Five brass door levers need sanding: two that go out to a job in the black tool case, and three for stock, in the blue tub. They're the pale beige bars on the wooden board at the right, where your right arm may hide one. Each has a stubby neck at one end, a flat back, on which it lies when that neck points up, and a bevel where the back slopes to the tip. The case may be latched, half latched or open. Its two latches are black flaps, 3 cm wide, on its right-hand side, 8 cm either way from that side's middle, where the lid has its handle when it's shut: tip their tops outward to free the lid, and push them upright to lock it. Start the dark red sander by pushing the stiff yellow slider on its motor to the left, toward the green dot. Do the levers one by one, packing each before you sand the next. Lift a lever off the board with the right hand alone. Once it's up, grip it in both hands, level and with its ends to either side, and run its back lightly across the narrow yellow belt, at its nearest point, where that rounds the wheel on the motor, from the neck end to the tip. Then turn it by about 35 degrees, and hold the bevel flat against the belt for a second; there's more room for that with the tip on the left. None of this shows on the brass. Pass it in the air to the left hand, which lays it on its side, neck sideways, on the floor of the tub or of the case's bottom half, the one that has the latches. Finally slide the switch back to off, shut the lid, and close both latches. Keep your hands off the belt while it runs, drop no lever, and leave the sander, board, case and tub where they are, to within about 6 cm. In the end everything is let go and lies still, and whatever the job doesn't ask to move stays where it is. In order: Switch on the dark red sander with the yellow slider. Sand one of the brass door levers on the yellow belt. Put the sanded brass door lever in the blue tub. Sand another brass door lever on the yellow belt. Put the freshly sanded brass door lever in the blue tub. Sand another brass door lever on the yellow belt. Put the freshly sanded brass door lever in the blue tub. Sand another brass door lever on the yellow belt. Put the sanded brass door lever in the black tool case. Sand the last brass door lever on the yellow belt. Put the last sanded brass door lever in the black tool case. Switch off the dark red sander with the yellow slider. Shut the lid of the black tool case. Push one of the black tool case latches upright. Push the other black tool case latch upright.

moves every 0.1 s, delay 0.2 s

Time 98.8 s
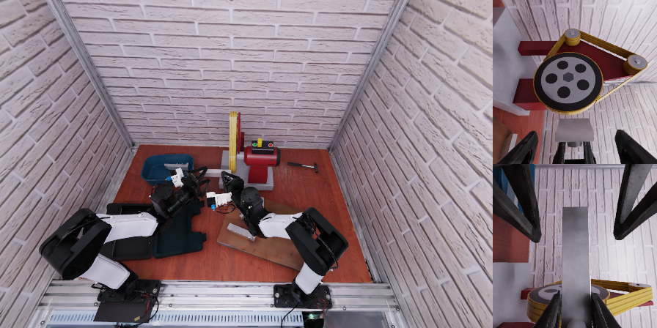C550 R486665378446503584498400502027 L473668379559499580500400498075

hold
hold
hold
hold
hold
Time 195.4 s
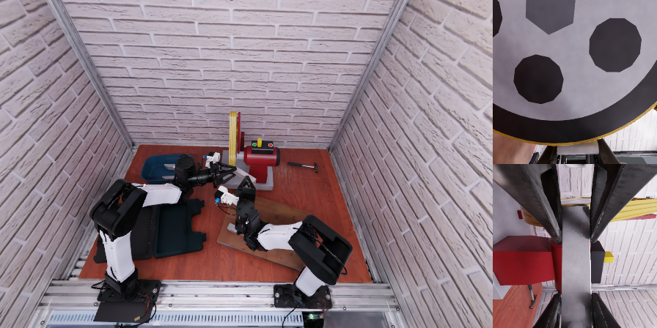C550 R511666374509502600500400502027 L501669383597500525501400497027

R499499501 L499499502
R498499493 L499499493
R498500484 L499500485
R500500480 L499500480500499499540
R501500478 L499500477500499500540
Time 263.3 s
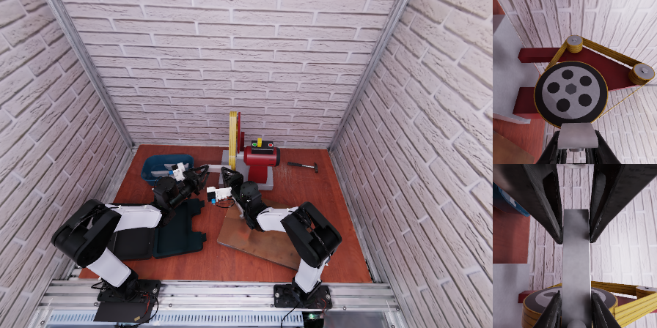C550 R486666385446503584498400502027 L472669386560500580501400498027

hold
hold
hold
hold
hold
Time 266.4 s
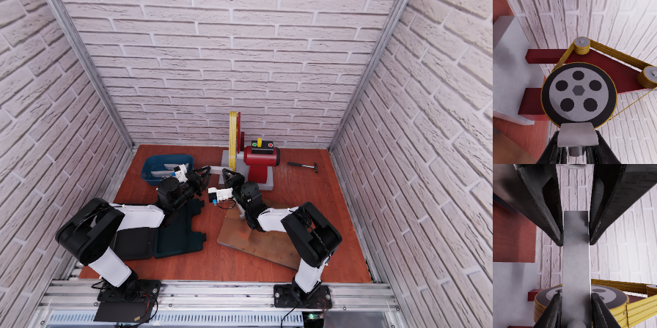C550 R487669385446507584499400507027 L474672387557503582503400502027

hold
hold
hold
hold
hold
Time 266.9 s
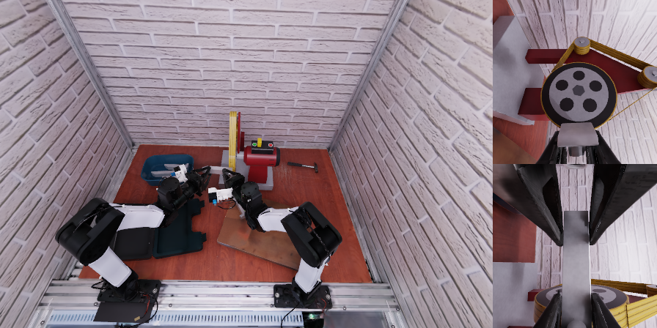C550 R487669385446507584499400507027 L474672387557503582503400502027

hold
hold
hold
hold
hold
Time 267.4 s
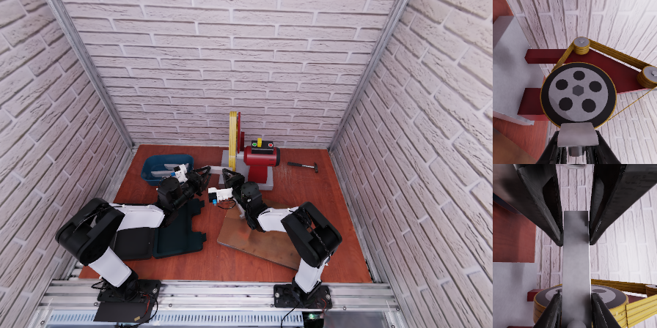C550 R487669385446507584499400507027 L474672387557503582503400502027

hold
hold
hold
hold
hold
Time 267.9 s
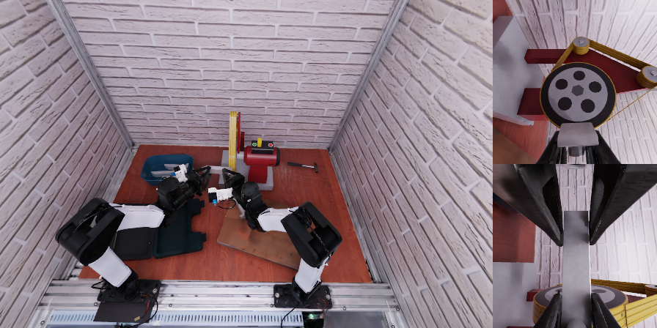C550 R487669385446506584499400507027 L474672387557503582503400502027

hold
hold
hold
hold
hold
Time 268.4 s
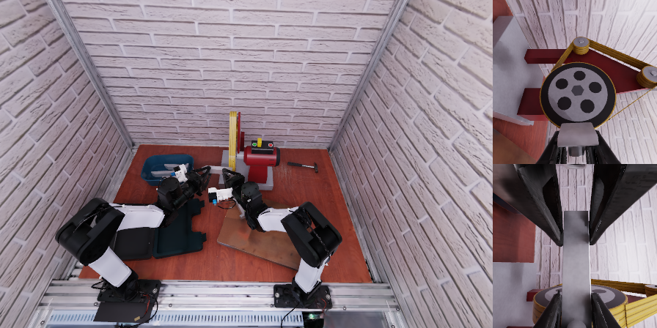C550 R487669385446506584499400507027 L474672387557503582503400502027

hold
hold
hold
hold
hold
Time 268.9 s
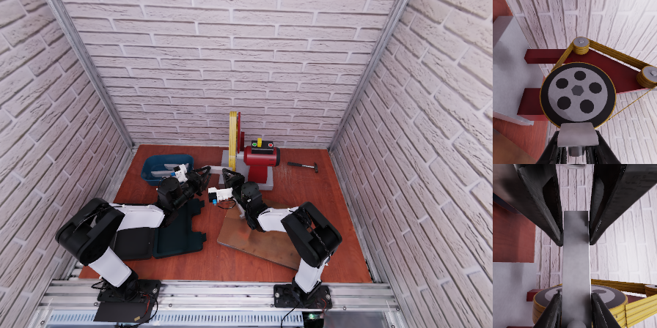C550 R487669385446506584499400507027 L474672387557503582503400501027

R502497500501499500490 L502497499501499500500
R505495501502498500490 L505494499502498500500
R506492500504497500490 L507491499503497500500
R508489500505497500490 L508488499505497500500
R511487500505497500490 L511486499505498500500
R513486500505498500490 L513485499506498499500
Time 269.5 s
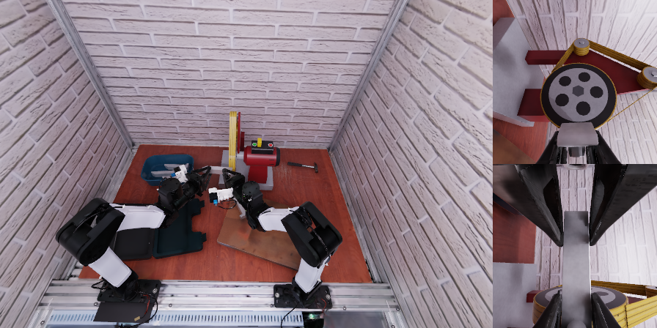C550 R487669385444506583498400506027 L474672387555503583503400502027

R516487500505500501490 L516485500506499499500
R500500500500500500490 L500500500500500500500
R500500500500500500490 L500500500500500500500
hold
R502501502
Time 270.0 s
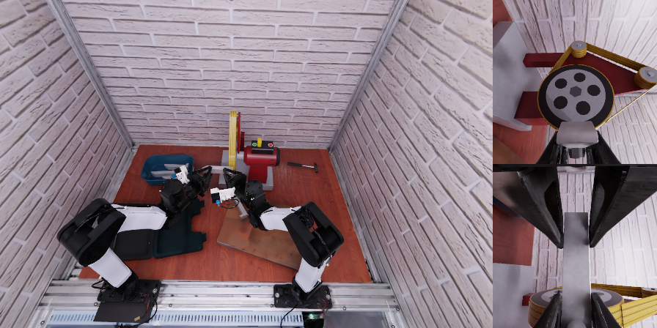C550 R488668384441505581497400504027 L475671386552501585503400500027

R502501502
R501501502
R502501502
R502501502
R502501502
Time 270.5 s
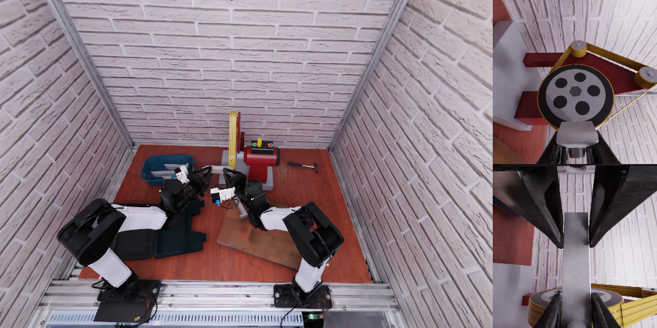C550 R488668384441505581497400504027 L475671386552501585503400500027

R501501502
R501501502
R502501502
R501501502
R501501502
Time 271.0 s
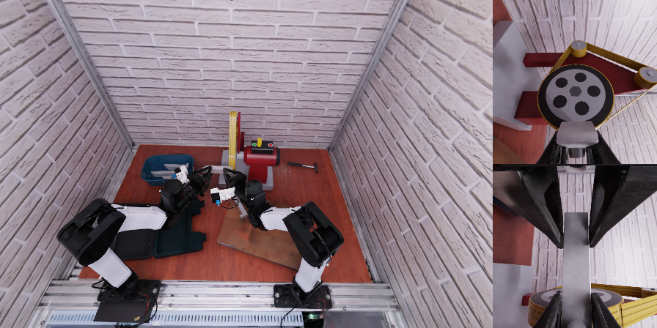C550 R488668384441505581497400504027 L475671386552501585503400500027

R502501502
R502501502
R502501501
hold
hold
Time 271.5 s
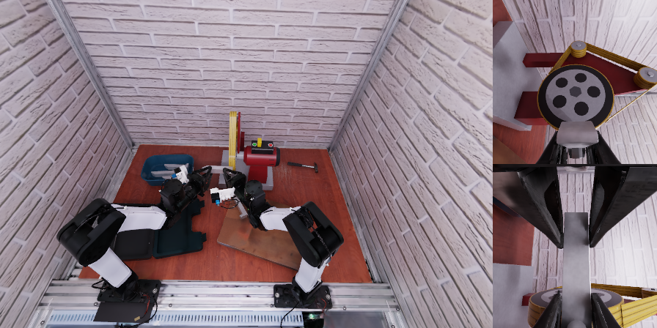C550 R487668384441505581497400504027 L475671387552501585502400500027

hold
hold
hold
hold
hold
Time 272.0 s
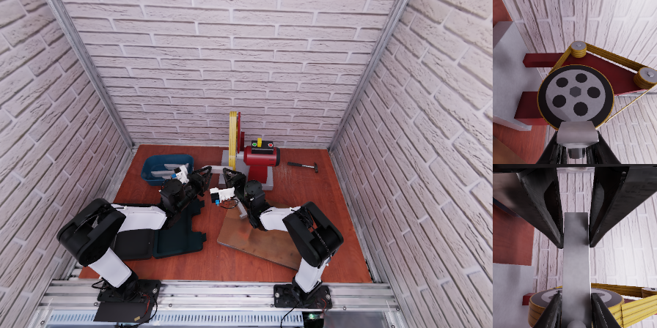C550 R487668384442505581498400505027 L475671387552501585502400500027

hold
hold
hold
hold
hold
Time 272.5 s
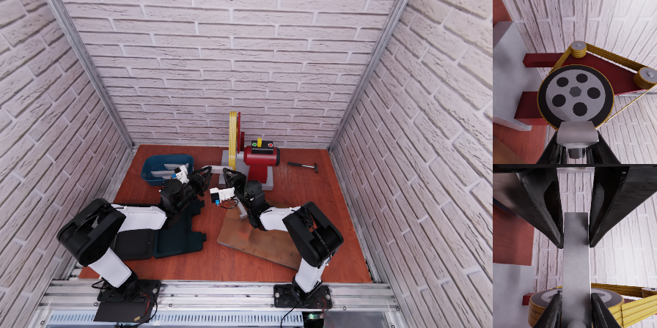C550 R487668384442505581498400505027 L475671387552501585502400500027

hold
hold
R503498500 L503498500
R505496501501499501490 L506495500501499501500
R508494501 L508493501
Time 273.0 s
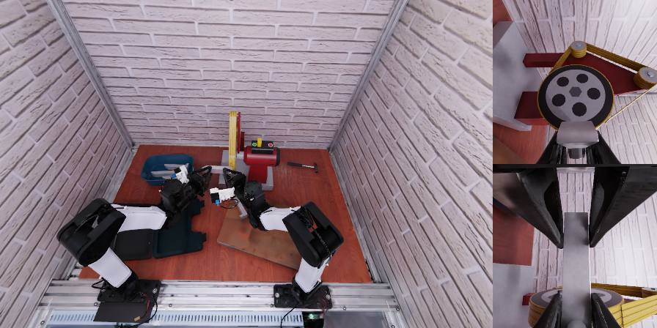C550 R487668384442505581498400505027 L475671387552501585502400500027

R511492502502498501490 L511491501502498501500
R514491501502498501490 L514491501
R517490501503498500490 L517489500
R519489500504500500490 L519488501503500500500
R500500500500500500490 L500500500500500500500
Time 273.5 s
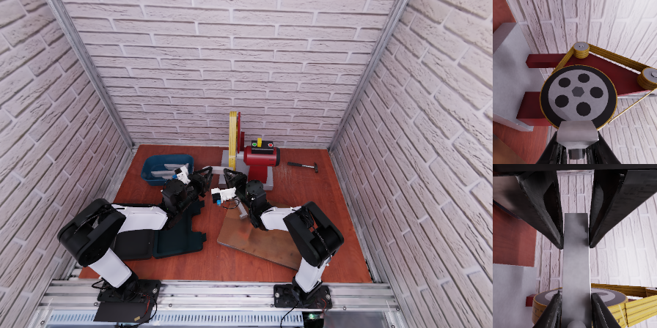C550 R488669384440506580499400507027 L476672386550504586504400502027

R500500500500500500490 L500500500500500500500
hold
hold
hold
hold
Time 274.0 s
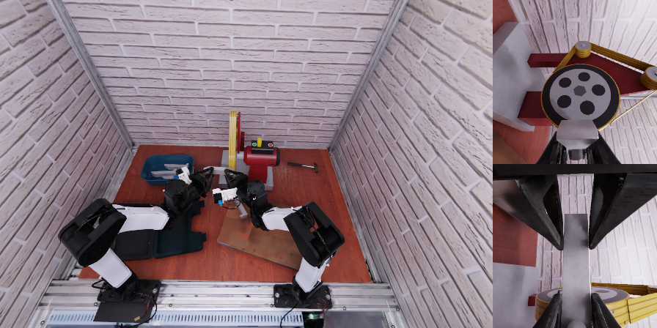C550 R489669384439506579500400508027 L476672386550505587505400503027

hold
hold
hold
hold
hold
